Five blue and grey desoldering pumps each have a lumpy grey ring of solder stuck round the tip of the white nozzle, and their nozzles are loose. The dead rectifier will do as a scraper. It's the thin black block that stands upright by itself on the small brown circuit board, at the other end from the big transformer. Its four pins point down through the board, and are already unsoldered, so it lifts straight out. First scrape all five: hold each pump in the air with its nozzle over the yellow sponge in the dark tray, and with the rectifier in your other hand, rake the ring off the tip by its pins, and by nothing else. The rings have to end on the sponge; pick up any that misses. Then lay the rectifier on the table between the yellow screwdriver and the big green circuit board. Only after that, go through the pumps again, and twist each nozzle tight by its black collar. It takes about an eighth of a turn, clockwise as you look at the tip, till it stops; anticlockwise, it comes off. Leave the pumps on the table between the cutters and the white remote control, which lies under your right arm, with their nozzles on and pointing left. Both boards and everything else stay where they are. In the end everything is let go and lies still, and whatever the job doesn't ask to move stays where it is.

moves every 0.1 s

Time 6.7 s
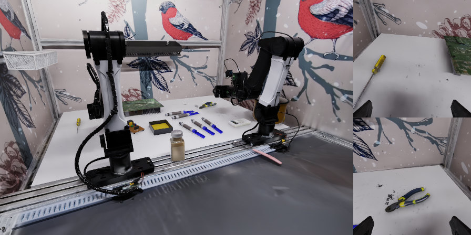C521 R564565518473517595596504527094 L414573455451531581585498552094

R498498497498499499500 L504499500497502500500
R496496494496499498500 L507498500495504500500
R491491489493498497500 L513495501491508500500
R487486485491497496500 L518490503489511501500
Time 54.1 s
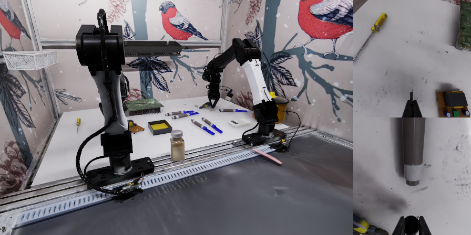C521 R555593523500600500493500400018 L423577449454564561575492565003

hold
hold
R501501499500500502500
R503502499500500504500
R505504499500500507500
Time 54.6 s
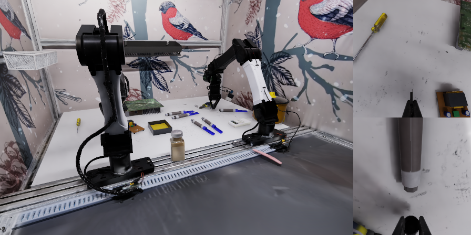C521 R557595523499600499492499400018 L423577449454564561575492565003

R505502500501499510500
R504500501503498513500
R502497503505498515500
R499494504505497512500
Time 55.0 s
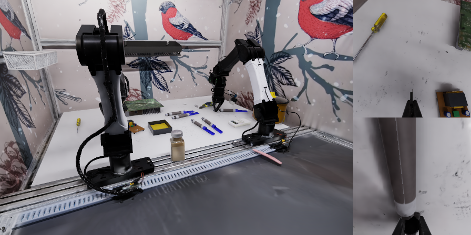C521 R560598522490600498490497401018 L423577449454564561575492565003

R500495504504497511500
R500497503504496509500
R500498502504497508500
R502499502504497506500
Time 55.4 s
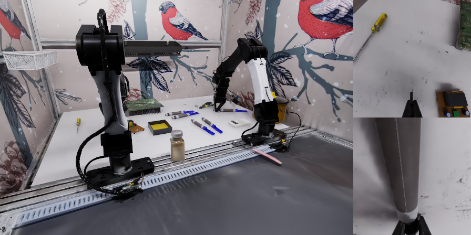C521 R561598522482598500490498400018 L423577449454564561575492565003

R504500502503497505500
R505501502503497503500
R506501501502498501500
R507501502502498500500
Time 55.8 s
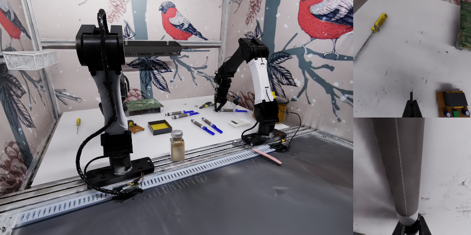C521 R561598522477597500491498400018 L423577449454564561575492565003

R508502501
R508502501502498499500
R508502501502498498500
R508502501502499497500
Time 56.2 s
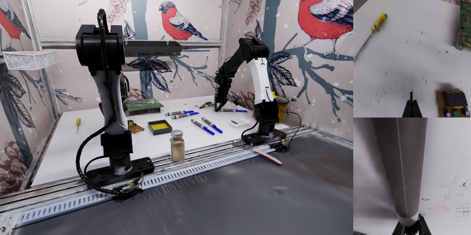C521 R561598522476597500492498400018 L423577449454564561575492565003

R508502501502499497500
R508502501502499497500
R508502501502499497500
R508502501502499497500
R508502501502499497500
R507501501502499497500
R506500502502499497500
R506500501502499497500
R507500501502499497500
R508500501502499497500
R508500501502499497500
R508500501502499497500
R508500501502499497500
R508500501502499497500
R508500501502499497500
R508500501502499497500
R508500501502499497500
R508500501502499497500
R508500501502499497500
R509500501502499497500
R510500502502499497500
R511500502502499497500
R512500502502499497500
R513500502502499497500
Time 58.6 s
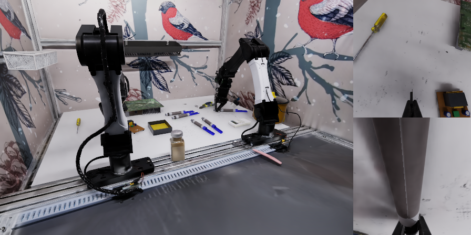C521 R561598522475597500492498400018 L423577449454564561575492565003

R513500502502499497500
R512500502502499496500
R512500502502499496500
R511500502501500496500
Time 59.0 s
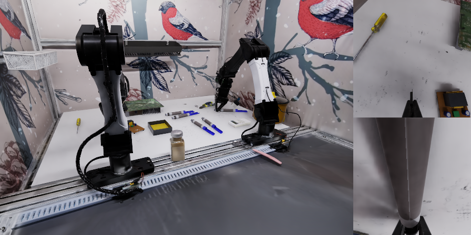C521 R562598522475597500492499400018 L423577449454564561575492565003

R511500502501500496500
R510500501501500496500
R509500501501500496500
R509500501501499496500
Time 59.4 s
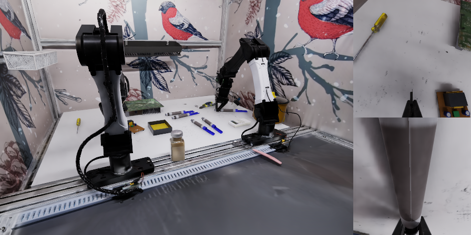C521 R562598522475597501493499400018 L423577449454564561575492565003

R508500501501500496500
R508500501501500496500
R508500501501500496500
R509500500501500497500
R510500500501500497500
R511500500501500497500
